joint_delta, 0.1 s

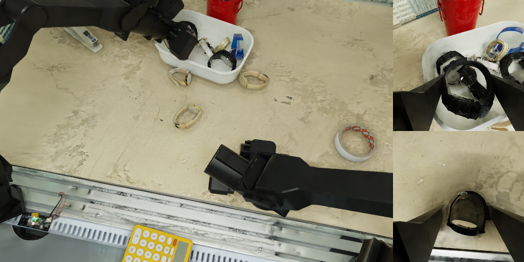R joints 16 90 42 -32 24 64, 157 -138 22, 44 3 -90, 6 -100 0, 67. L joints 27 123 86 -11 5 5, 489 100 78, 56 -38 -74, -57 -82 0, 65. Camera -102 -64 710, 45 9 -89, 19 -98 0

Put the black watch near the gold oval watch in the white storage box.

R500499499500500500459 L499498496505498501520
